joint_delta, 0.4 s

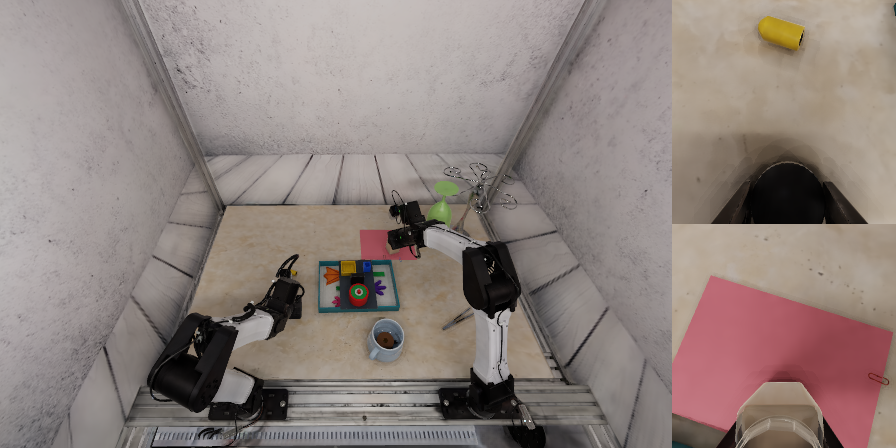R joints 18 122 90 -25 -1 0, 512 -146 70, 54 17 -83, 30 -95 0, 40. L joints -23 79 23 3 -13 -18, 291 229 16, 62 0 -79, 0 -100 0, 43. Camera -144 76 886, 67 0 -74, 0 -100 0

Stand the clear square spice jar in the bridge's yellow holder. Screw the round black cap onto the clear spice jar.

R536430561372536549460 L489384552335493492457
